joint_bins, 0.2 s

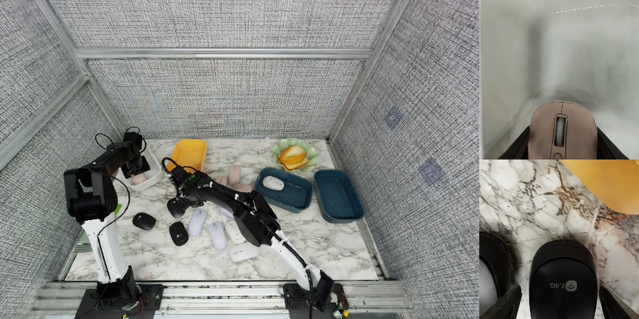R joints 53 147 129 -52 5 13, 357 150 21, 29 23 -93, 62 -78 0, 77. L joints 9 129 102 -47 -18 -25, 483 433 42, 21 35 -91, 61 -78 -16, 58. Camera -59 -53 797, 64 0 -77, 0 -100 0

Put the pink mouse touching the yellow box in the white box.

128 128 128 128 128 128 212 128 128 128 127 128 128 201
